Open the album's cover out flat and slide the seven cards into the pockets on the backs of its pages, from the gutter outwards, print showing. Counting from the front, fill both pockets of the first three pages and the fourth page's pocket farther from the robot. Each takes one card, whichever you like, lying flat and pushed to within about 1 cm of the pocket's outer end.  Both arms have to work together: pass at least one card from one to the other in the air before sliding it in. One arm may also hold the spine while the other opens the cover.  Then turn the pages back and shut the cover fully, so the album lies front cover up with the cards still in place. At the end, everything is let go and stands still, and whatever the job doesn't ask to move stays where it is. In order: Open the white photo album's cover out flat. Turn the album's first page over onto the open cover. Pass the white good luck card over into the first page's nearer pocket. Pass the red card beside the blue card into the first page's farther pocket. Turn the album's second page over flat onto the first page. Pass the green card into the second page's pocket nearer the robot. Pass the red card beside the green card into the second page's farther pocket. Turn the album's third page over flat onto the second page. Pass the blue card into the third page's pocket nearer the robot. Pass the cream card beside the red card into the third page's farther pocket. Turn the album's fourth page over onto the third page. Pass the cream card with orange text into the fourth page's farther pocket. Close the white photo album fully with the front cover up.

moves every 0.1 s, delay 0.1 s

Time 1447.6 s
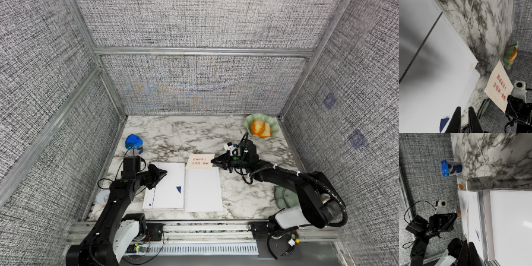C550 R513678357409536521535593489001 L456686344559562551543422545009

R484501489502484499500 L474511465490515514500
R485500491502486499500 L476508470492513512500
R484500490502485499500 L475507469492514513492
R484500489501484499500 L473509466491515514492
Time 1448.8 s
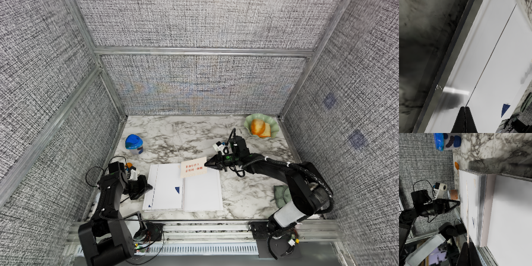C550 R506679352408539500539592500001 L439700331549581531570442542000

R499503500 L496515495
R499507500 L497514494
R500508500 L499513492
R500508501 L500510491496501500500
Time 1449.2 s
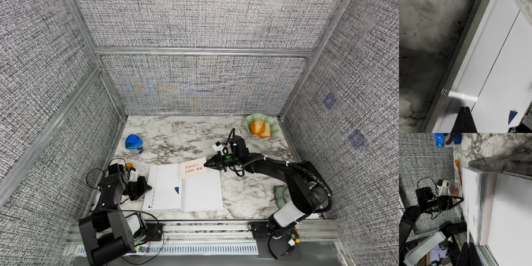C550 R505680352408539498539592500001 L438704332548581532570442541000

R500509500 L501507491496500500500
R501511500 L501507490496500500500
R501513499 L501507489495500500500
R501513499 L501507488495500500500
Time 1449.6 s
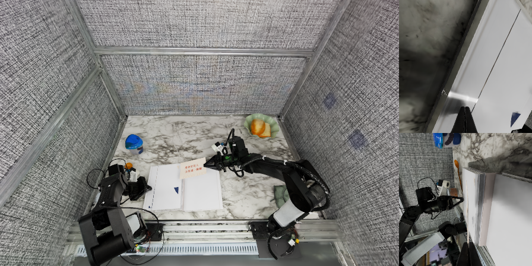C550 R505681353408539498539592500001 L437705332548582532571442541000

R501510499 L501507488495500500500
R502508499 L502506489495500500500
R502505499 L502506489495500500500
R502505498 L502506489495499499500
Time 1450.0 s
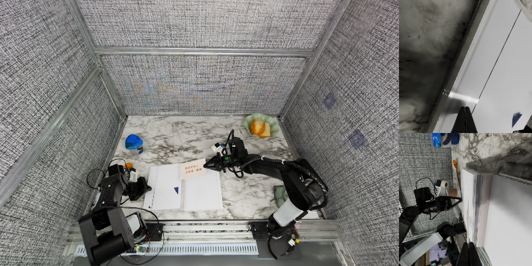C550 R505683353408539498539592501001 L437705332548582532571443541000

R502506498 L502506489495499499500
R502506498 L502505490495500499500
R501504499 L502502493496500499500
R501502500 L502502493497500500500
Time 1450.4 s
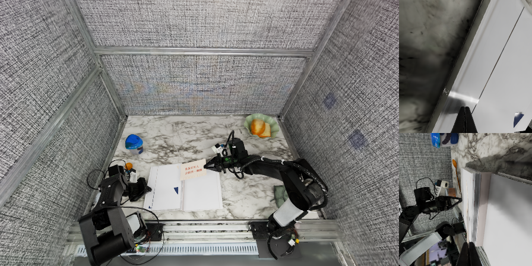C550 R505684352408539498539592501001 L437706331547582531571443542000

L502502493497500500500
L502502494497500499500
L502502494497500499500
L502502495
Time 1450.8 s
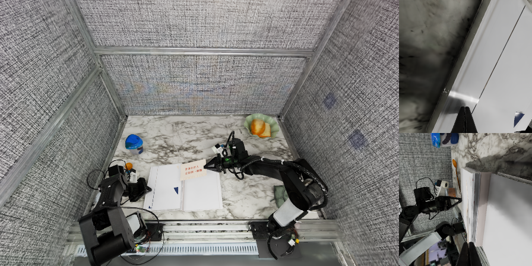C550 R505684352408538498538592501001 L437706331547583531571444542000

L502502495
L502502496
L502502496
L502502496
L502502496
L502502496
L501502497
L501502497
L501501497
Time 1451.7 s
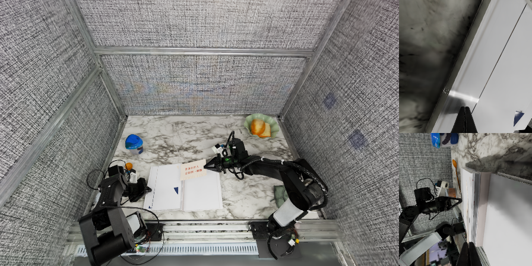C550 R505684352408538498538592501001 L437706330548582530571443542000

L501501498
L501501498
L501501498
L501501498
L501501498
L501501498
L501501498
L501501498
L501501498
L501501499
R498502500 L500503497498500501500
R497504499 L499504496
R497505499 L498504496
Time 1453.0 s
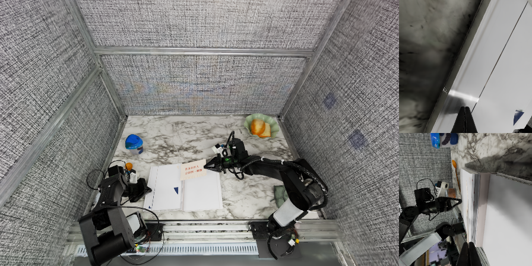C550 R505684352408539498539592500001 L437706330548582530570443542000

R496505499 L498504496
R497504500 L499504496
R497503501 L499504497
R498503501 L499504497
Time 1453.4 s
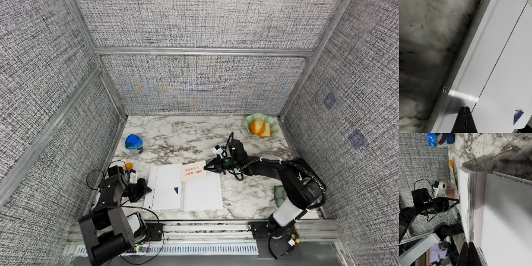C550 R505686352408539498539592499001 L437706330548582530570443542000

R499504500 L499504497
R500505500 L499503497
R501506500 L499504497
R501505499 L498504497
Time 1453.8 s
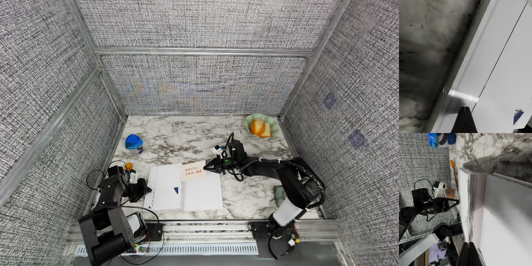C550 R505687352408539499539592501001 L437706330548582530570443542000

R501505499 L498504497
R501504499 L499504497
R501504500 L499503497
R501504500 L499503497
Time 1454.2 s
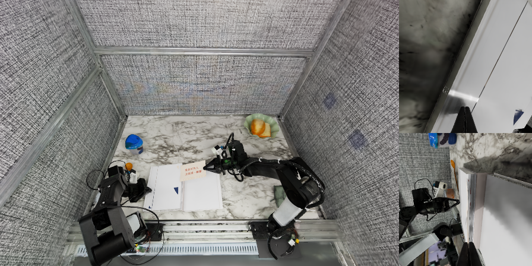C550 R505687352408538499538592501001 L437706330548582530570443542000

R501504500 L499504497
R501504499 L498504497
R501504499 L498504497
R501504499 L499504497
R501504499 L499503497
R501504499 L499503497
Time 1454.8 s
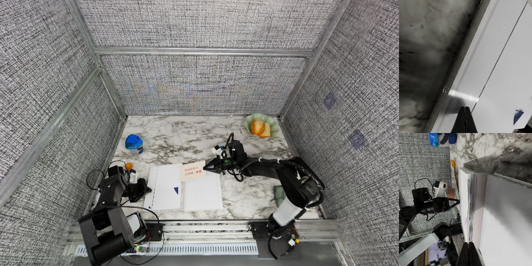C550 R505687352407538498538593502001 L437706330548582530570443542000

R501503499 L498504497
R501503499 L499504497
R501503499 L499504497
R501503499 L499503497
R501503499 L498504497
R501503499 L499504497
R501502499 L499504497
R501502499 L499503497
R501502499 L498504497
R501502499 L498504497
R501502499 L499504497
R501502499 L499503497
L499503497
L499504497
L498504497
R501502499 L498504497
R501503500 L499504497
R501504500 L499503497
R501505500 L499503497
R501505500 L499504497
R501504500 L499504497
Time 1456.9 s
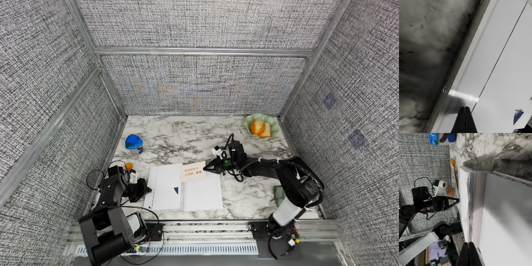C550 R505688351407537497537593502001 L437706330548582530570443542000

R499504501 L498504497
R498504501 L498504497
R496504501 L499504497
R494504502 L499503497
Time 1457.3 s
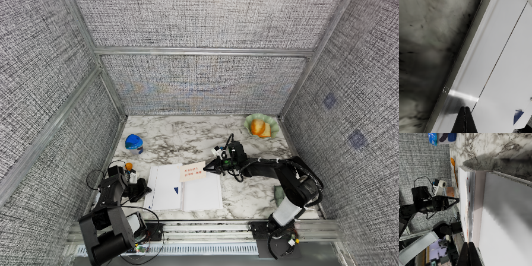C550 R505688351407537497537593501001 L437706330548582530570443542000

R492504502 L499504497
R489504502 L498504497
R488502502 L498504497
R487501504 L499504497
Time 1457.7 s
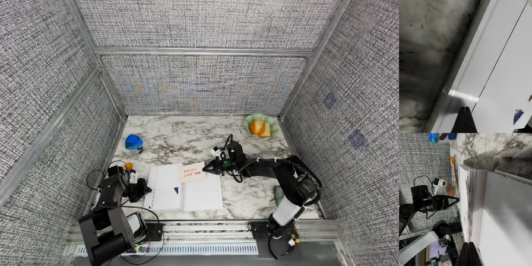C550 R503689350407536495536593502001 L437706330548582530570443542000

R489500505501503498500 L499503497
R488500507501503498500 L499503497
R488500507501503498500 L498504497
R490499508501504498500 L498504497
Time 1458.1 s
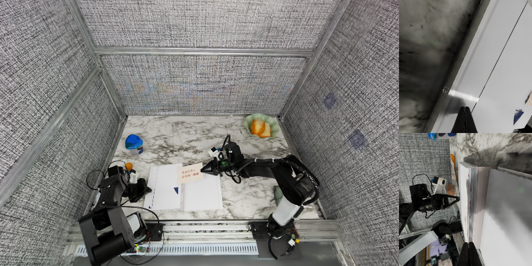C550 R501689350407537494537593502001 L437706330548582530570443542000

R493500508501504498500 L499504497
R494500508501504498500 L499503497
R494500508501504498500 L499503497
R494499508501504498500 L498504497
R494499508501504498500 L498504497
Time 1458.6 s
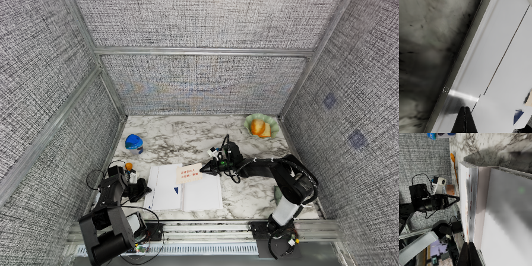C550 R500689350407537494537593501001 L437706330548582530570443542000

R496499508502504499500 L499504497
R498500507502504499500 L499503497
R499500507502503499500 L499503497
R500500506502503499500 L498504497
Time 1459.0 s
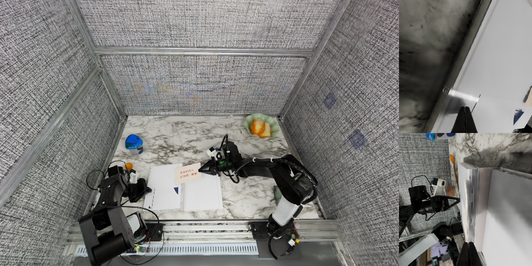C550 R498689350408538495538592500001 L437706330548582530570443542000

R500499506 L498504497
R501500505 L499504497
R501499504 L499503497
R501499504 L499503497
R501499504 L498504497
R501499504 L498504497
R501499504 L499504497
R500499503 L499503497
R500499502 L499503497
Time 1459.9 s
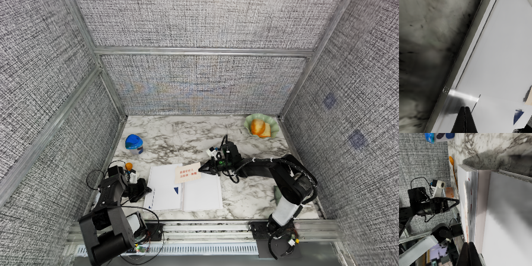C550 R498689350408538496538592500001 L437706330548582530570443542000

R500499502 L498504497
R500499502 L498504497
L499504497
R500500498 L499503497
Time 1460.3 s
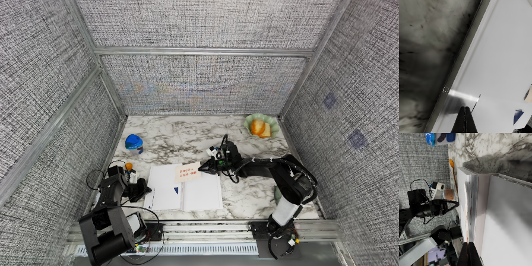C550 R498689352408539499539592502001 L437706330548582530570443542000

R500499495498497501500 L499503497
R500499495498497501500 L498504497
R498495495498497501518 L498504497
R496490495498497501518 L499504497
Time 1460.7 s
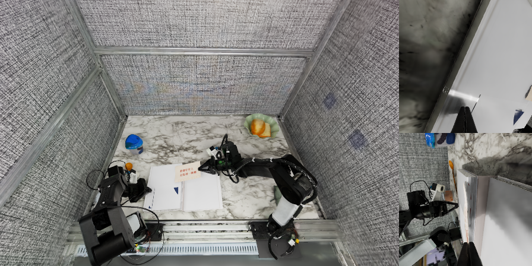C550 R498690352409541501541591501005 L437706330548582530570443542000

R493488494499496495531 L499503497
R488479493501494491519 L499503497
R488481493503492487510 L498504497
R490488489502492484500 L498504497
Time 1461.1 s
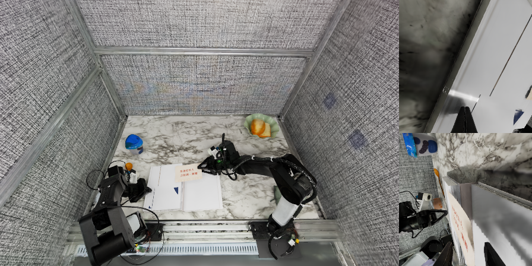C550 R499693355416554504554584496035 L437706330549582530570443542000

R495496486500492482500 L499504497
R496500486498493481500 L499503497
R496503487498494480500 L498503497
R495505487497494480500 L498504497
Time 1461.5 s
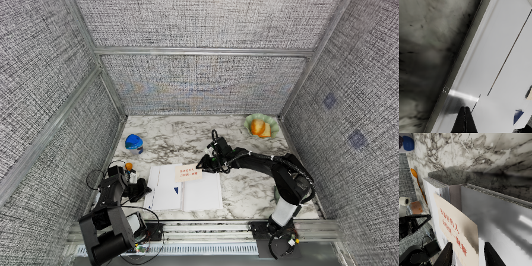C550 R498695355432573504573568500035 L437706330549582530570443542000

R495501488497495480500 L499504497
R494496489497496481500 L499504497
R493492489497496486500 L499503497
R494491489496496491500 L498504497
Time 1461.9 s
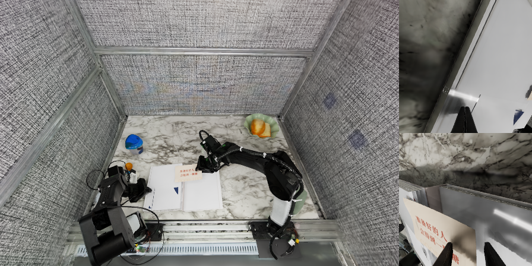C550 R498698354457590504590543501035 L437706330549582530570443542000

R493492488495497497500 L498504497
R490492489495497502500 L499504497
R483493488495497505500 L499503497
R476494488495497506500 L499503497
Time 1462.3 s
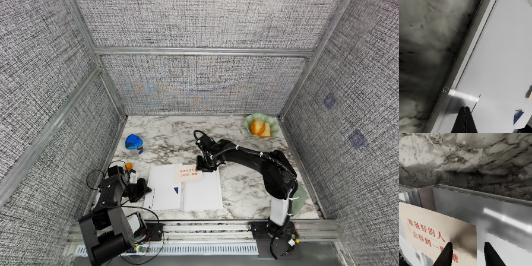C550 R499698354464593504593536502035 L437706330549582530570443542000

R468495487495497507500 L498504497
R460496487495497508500 L498504497
R455497486494498509500 L499504497
R453497486494498510500 L499503497
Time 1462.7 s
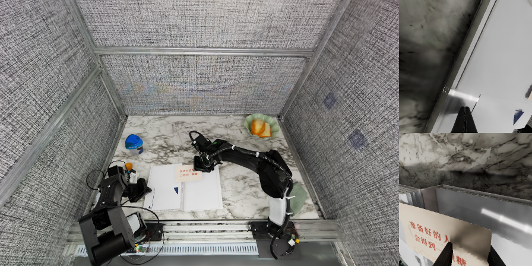C550 R496698354469595504595531502035 L437706330549582530570443542000

R446499487495498512500 L498504497
R445499486495497512500 L498504497
R451499485494497512500 L498504497
R460498485493498511500 L498504498
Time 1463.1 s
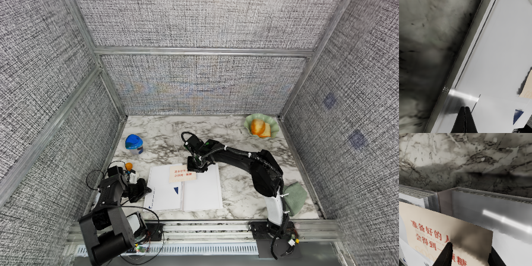C550 R486699354467594506594533504035 L437706330549582530570443543000

R468497486492498510500 L498503498
R470496487492498510500 L498503498
R471496486493498509500 L498503498
R472496485493498509500 L498503498
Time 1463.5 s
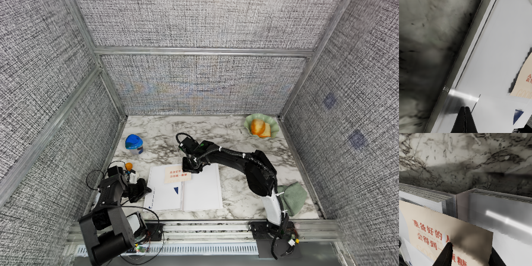C550 R482700354466594506594534504035 L437706330549582530570443543000

R473496485493498509500 L498504498
R475495485493498509500 L498504498
R477495486493498508500 L498504498
R478495487493498508500 L498503498
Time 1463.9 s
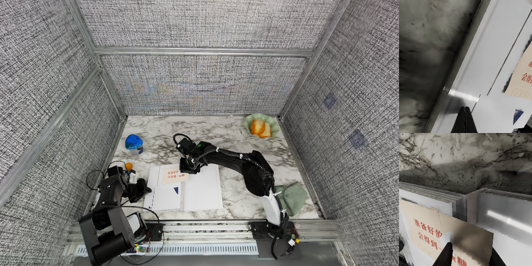C550 R479700353465594505594534504035 L437706330549582530570443543000

R479494487493498508500 L498503498
R482494487493498508500 L498503498
R484494487493498508500 L498504498
R484493487493498508500 L498504498
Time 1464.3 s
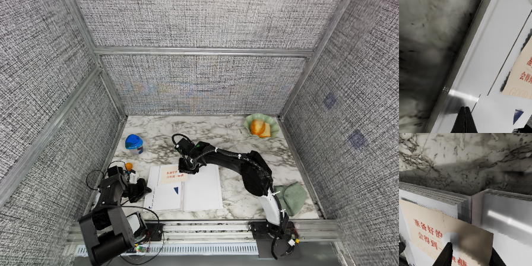C550 R478700353465594505594535504035 L437706330549582530570443543000

R484493487493498508500 L498504498
R484493486493498508500 L498503498
R484493487493498508500 L498503498
R485494488494497507500 L498503498
R488493492496498507500 L498504498
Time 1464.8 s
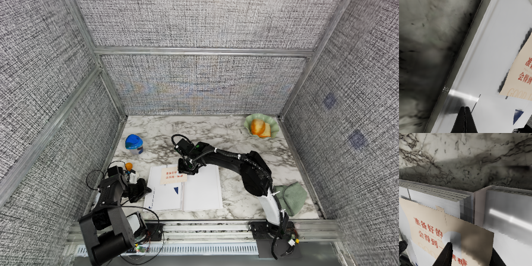C550 R476701351464593503593536502035 L437706330549582530570443543000

R491493496497498506500 L498504498
R494493499499499504500 L498504498
R497494500 L498503498
R499495502 L498503498
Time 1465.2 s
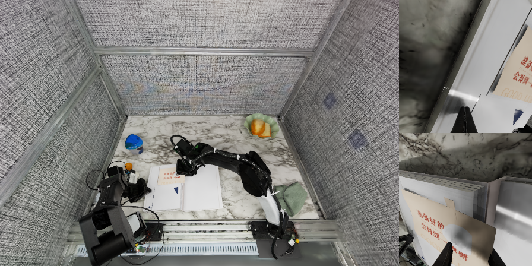C550 R474700349460592499592540502035 L437706330549582530570443543000

R499496502 L498503498
R499496502 L498504498
R500496502 L498504498
R500496502 L498504498
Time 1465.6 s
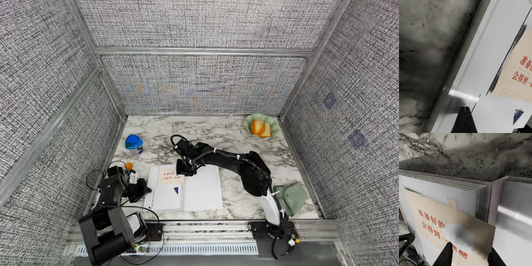C550 R474700349460592498592540502035 L437706330549582530570443543000

R501498502 L498503498
R501498501 L498503498
R501498501 L498504498
R501498501 L498504498
R501498501 L498504498
R501498501 L498503498
R500498501 L498503498
R501498501 L498503498
R501498501 L498504498
L498504498
L498504498
L498503498
R500497500 L498503498
R499497501 L498503498
R499495501 L498504498
R499496500 L498504498
R499498499 L498504498
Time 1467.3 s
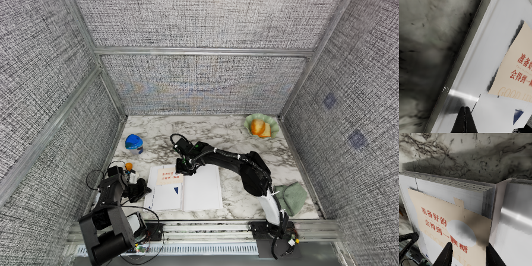C550 R473698350458591499591542503035 L437706330549582530570443543000

R500499499 L498503498
L498503498
R501502498 L498503498
R506504498 L498504498
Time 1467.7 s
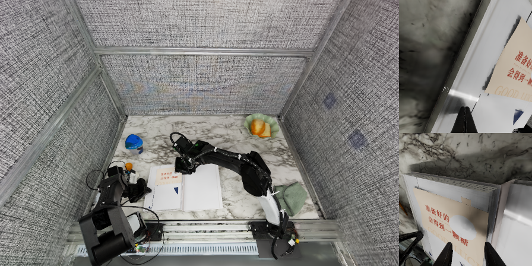C550 R472696350458591500591542503035 L437706330549582530570443543000

R511504498 L498504498
R516503498 L498504498
R520503496499500496500 L498503498
R517504498499499497500 L498503498
R516507499499499494500 L498503498
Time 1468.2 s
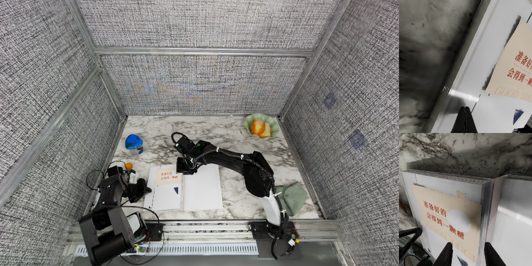C550 R474695350458591500591542503035 L437706330549582530570443543000

R517510498499499492500 L498504498
R516511497498499492500 L498504498
R513509498499499491500 L498504498
R511508499499499490500 L498503498
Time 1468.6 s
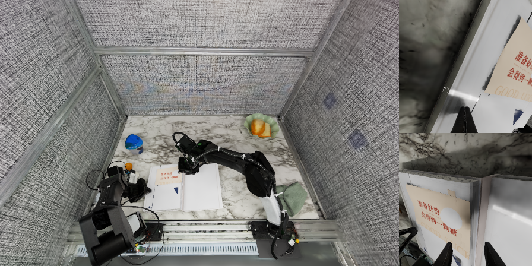C550 R477695349462592500592538503035 L437706330549582530570443543000

R509508500500500489500 L498503498
R509514499499500488500 L498504498
R510522497497500486500 L498504498
R510527495496499484500 L498504498
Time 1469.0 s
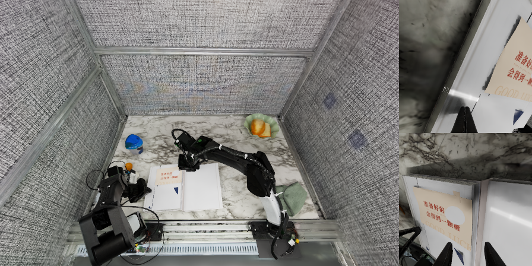C550 R478690351465594503594535503035 L437706330549582530570443543000

R508527494496499484500 L498503498
R507526492496499484500 L498503498
R506524492496499484500 L498503498
R506524492496499485500 L498504498
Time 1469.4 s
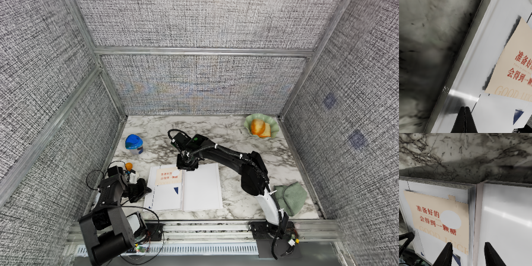C550 R478691352473596503596527503035 L437706330549582530570443543000

R507525492496500485500 L498504498
R508526490496500486500 L498504498
R508525490496500488500 L498503498
R508524491496500489500 L498503498
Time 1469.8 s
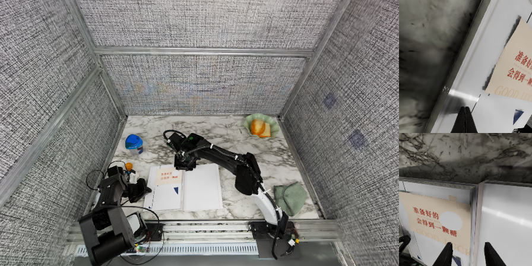C550 R477692352479598503598521504035 L437706330549582530570443543000

R507523493496500491500 L498504498
R506522495497501492500 L498504498
R506523494497501493500 L498504498
R506523494497500493500 L498503498
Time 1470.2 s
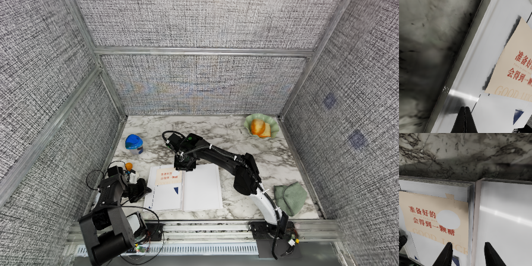C550 R477692351482598503598518503035 L437706330549582530570443543000

R505521494497500494500 L498503498
R505516495497500495500 L498503498
R504509497498500497500 L498504498
R503503499 L498504498
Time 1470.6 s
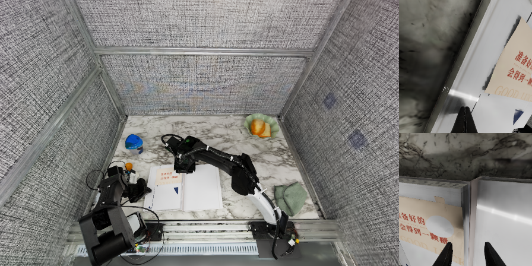C550 R478697350486599500599514503035 L437706330549582530570443543000

L498504498
L498503498
R499497501 L498503498
R499496501 L498503498
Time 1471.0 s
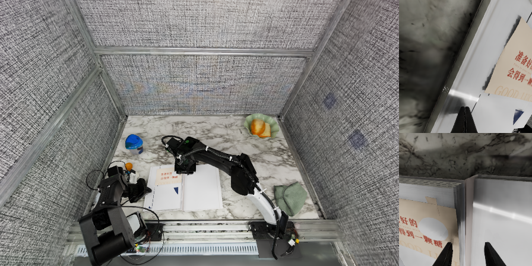C550 R479699350488599499599512503035 L437706330549582530570443543000

R499496501 L498504498
R499496501 L498504498
R499496501 L498504498
R499496501 L498503498
R499497501 L498503498
R501499501500500500500 L498503498
R502501501 L498504498
R504503501499501498500 L498504498
R505505500 L498504498
R505505500499501497500 L498503498
R505506499499500497500 L498503498
R505506500499500497500 L498504498
R504506500 L498504498
R504506500 L498504498
R503506500 L498503498
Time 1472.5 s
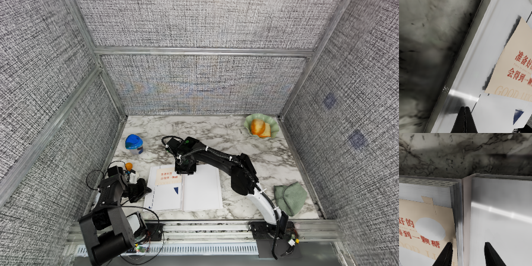C550 R479699349489599499599511503035 L437706330549582530570443543000

R504506500 L498503498
R504506500 L498504498
R503506500 L498504498
R503505500 L498504498
R502505499 L498504498
R501505499 L498503498
R500504500 L498503498
R501504500 L498503498
R501504500 L498504498
R500503500 L498504498
R500503499 L498504498
R500503500 L498503498
R500503500 L498503498
R500503500 L498503498
R500503500 L498504498
R500503500 L498504498
